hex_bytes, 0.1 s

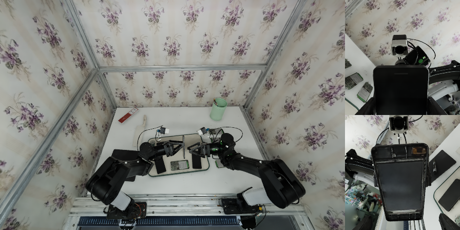R 89 678 356, -100 1 -5, -2 79 62, 76. L 41 656 379, 96 -16 23, 3 -77 -64, 57. Camera 899, -1 75 67, 100 1 0

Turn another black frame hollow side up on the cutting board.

7FA8038258008008002A08008008008008008006E6
